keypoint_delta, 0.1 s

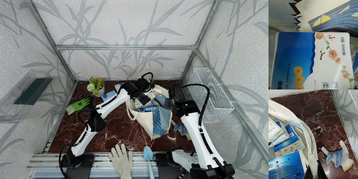R 239 608 398, 16 78 60, 97 -3 -23, 8. L 78 690 507, 37 84 40, 58 13 -81, 77. Camera 881, 0 76 65, 100 0 0

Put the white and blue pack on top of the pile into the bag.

R500500500507500498493501502 L504521514502495509511496498
